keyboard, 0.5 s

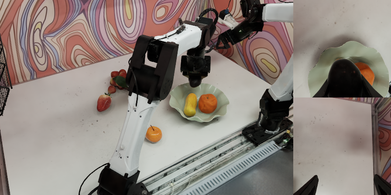R 350 492 969, -32 76 56, 79 -11 60, 94. L 188 522 750, 17 90 39, 98 -10 -19, 42. Camera 659, 0 64 77, 100 -1 0

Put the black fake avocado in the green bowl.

L> d6 f30 w3 e1 x5
